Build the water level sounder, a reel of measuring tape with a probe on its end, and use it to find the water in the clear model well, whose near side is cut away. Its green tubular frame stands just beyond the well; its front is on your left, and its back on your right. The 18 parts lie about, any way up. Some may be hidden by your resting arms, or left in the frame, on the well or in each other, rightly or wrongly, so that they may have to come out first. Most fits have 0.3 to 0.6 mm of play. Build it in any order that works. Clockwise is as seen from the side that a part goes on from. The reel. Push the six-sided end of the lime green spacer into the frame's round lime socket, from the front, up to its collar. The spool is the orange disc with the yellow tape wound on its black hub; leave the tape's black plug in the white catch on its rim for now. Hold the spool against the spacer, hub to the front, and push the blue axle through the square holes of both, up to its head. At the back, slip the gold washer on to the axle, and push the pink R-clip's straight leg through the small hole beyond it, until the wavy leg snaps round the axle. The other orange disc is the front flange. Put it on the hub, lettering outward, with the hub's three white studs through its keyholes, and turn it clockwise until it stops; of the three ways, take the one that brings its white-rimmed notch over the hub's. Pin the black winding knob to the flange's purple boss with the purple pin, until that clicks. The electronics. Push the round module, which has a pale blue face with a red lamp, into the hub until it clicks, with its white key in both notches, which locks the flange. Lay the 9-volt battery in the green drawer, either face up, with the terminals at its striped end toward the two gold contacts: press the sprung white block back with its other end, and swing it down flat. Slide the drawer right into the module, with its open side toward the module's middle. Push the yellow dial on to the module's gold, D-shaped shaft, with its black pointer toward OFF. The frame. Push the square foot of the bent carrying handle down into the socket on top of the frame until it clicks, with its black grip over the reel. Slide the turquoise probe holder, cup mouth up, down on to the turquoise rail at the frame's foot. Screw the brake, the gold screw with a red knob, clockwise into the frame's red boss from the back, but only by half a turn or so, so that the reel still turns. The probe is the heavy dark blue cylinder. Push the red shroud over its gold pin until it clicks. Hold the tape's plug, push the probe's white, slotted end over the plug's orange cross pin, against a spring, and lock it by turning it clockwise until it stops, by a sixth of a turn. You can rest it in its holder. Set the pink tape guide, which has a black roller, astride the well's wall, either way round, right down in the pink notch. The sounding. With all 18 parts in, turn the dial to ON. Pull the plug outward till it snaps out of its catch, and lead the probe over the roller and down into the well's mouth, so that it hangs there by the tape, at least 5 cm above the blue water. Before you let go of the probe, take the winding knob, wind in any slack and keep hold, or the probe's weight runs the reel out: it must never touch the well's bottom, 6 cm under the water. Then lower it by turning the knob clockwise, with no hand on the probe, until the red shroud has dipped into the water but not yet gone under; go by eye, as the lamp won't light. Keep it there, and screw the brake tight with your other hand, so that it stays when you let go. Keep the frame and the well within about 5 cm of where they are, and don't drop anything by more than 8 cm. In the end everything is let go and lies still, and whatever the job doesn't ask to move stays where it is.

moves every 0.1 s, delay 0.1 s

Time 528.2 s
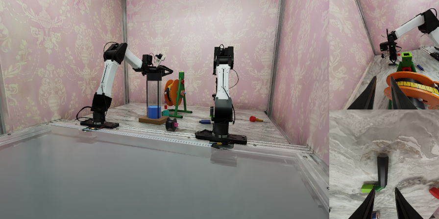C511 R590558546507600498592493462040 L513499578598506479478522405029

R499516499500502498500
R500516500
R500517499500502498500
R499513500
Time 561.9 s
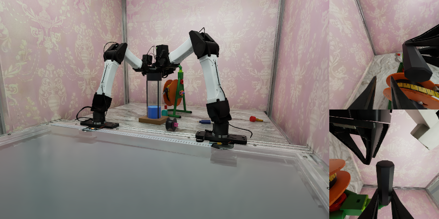C511 R517489563550503587499400504023 L513499578598506479478522405029

R500495500499500500516
R500495500499499500514
R501493498
R502493498
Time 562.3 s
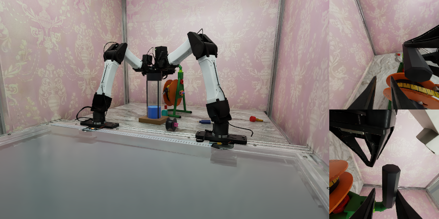C511 R517491564551503586498400505038 L513499578598506479478522405029

R502493498
R502493498
R502493498
R502493498
R502493498
R501493498
R501493498
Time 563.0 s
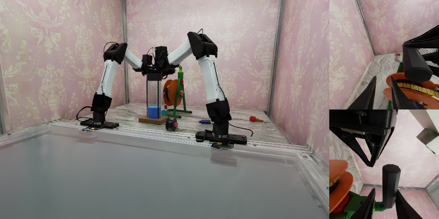C511 R516491564551504586498400505039 L513499578598506479478522405029

R502493498
R502493498
R501493498
R502493498
R502493498
R501493498
R501493498
R502490497
R502487497
R505487496501499502500
R508487495502499503500
R508487495502499504500
R511487494503499505500
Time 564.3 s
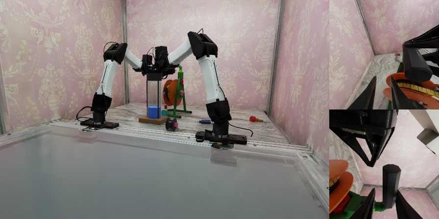C511 R516491564550504586498400506039 L513499578598506479478522405029

R514487492504500506500
R514487492504501506500
R514487492504503505500
R514487492503505504500
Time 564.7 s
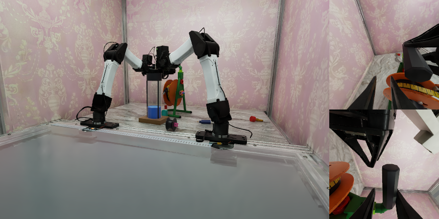C511 R516491564546505589500400505039 L513499578598506479478522405029

R514487492503505504500
R514487492503505504500
R514487492503505504500
R514487492503505504500
R514487492503505504500
R514487492503505504500
R514487492503505504500
R514487492503505504500
R514487492503505504500
R514487492503505504500
R514487492503505504500
R500500500500500500500
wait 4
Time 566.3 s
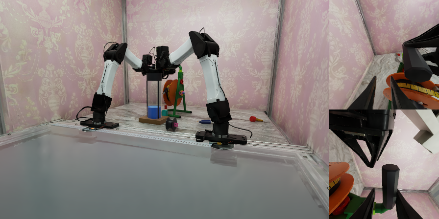C511 R516491564546504589500400505039 L513499578598506479478522405029

R501495499500500500525
R501490499500500500525
R502485495500501501514
R504479491502503502500
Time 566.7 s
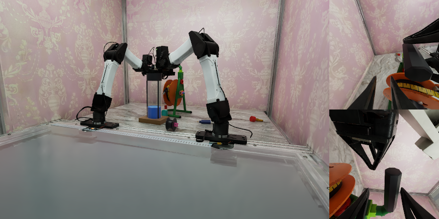C511 R515493565543506590498400508063 L513499578598506479478522405029

R503476484504504503500
R503472481506505504500
R503470479507505505500
R501463474508505506500
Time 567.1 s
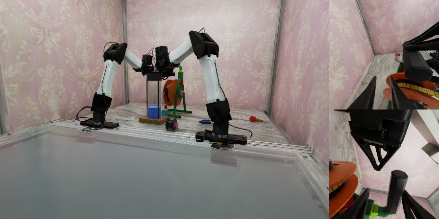C511 R514494565542510590494401513064 L513499578598506479478522405029

R499455470509505507500
R500454472509505507500
R502455475509504507500
R505454480510504508500
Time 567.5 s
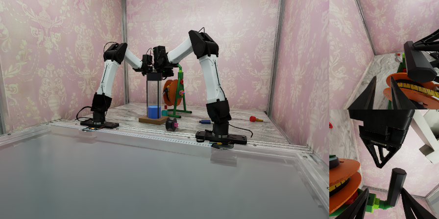C511 R512495562544510589492401515065 L513499578598506479478522405029

R507454482511504509500
R506454483511503509500
R506454483511503509500
R506454483511503509500
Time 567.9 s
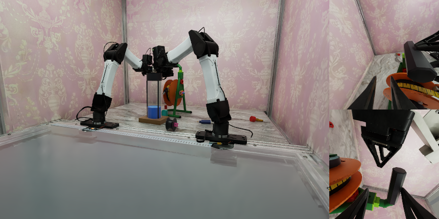C511 R512495562544510589492402515065 L513499578598506479478522405029

R506454483511503509500
R506454483511503509500
R506454483511503509500
R506454483511503509500
R506454483511503509500
R506454483511503509500
R500500500500500500500
hold
R501498499
R501497498
R501497498
R501497498
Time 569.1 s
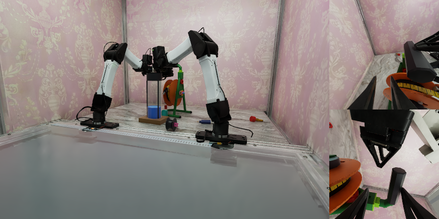C511 R512495562545510589493401514065 L513499578598506479478522405029

R501489498
R501481498
R501481498
R501482498
R500482498
R500482498503499503500
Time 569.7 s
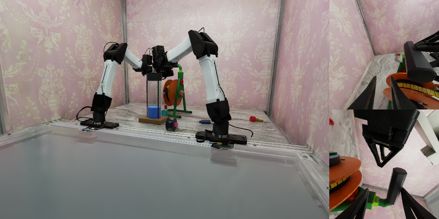C511 R512495562546511588490402517065 L513499578598506479478522405029

R500482498503499503500
R500482498503499503500
R500482498503499503500
R500482498503499503500
R500482498503499503500
R500482498503499503500
R500482498503499503500
R500482498503499503500
R500482498503499503500
R500476498503499503500
R500470498503499503500
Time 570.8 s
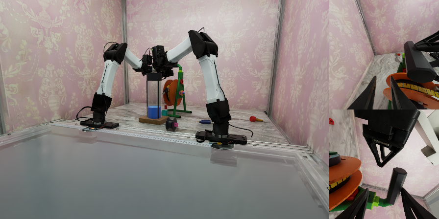C511 R512495562546511588490402518065 L513499578598506479478522405029

R500465498504499503500
R500459498505499504500
R500461498506498505500
R500461498507498507500
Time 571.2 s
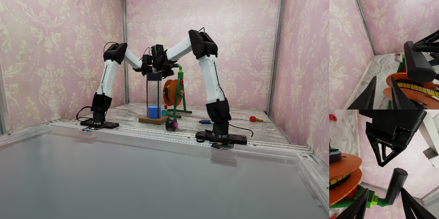C511 R512494562547514587486404523065 L513499578598506479478522405029

R500462498509498508500
R500461498509498508500
R500462498510498508500
R500461498510498508500
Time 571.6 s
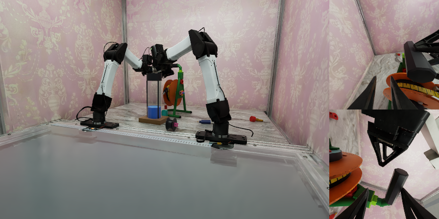C511 R512494562547515587485404524065 L513499578598506479478522405029

R500461498510498509500
R500462498510498509500
R500461498510498509500
R500462498510498508500
R500462498510498508500
R500462498510498509500
R500462498510498509500
R500500500500500500500
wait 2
R499497500
R499497499
R499497499
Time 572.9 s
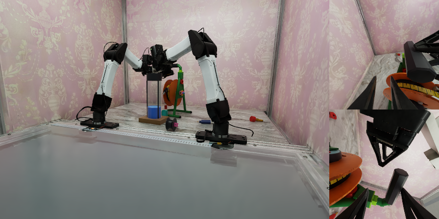C511 R512494562548514586485404523065 L513499578598506479478522405029

R498487498
R498477497
R498467495
R499457492
R497448488504498504500
R496440484506498506500
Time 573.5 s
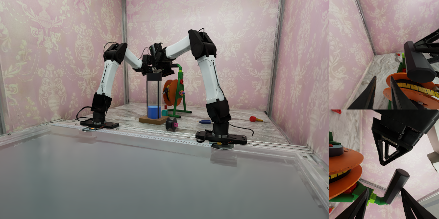C511 R513494561550517585479407531065 L513499578598506479478522405029

R495434479509498509500
R494429474512498511500
R499428478516500514500
R508419485522504518500
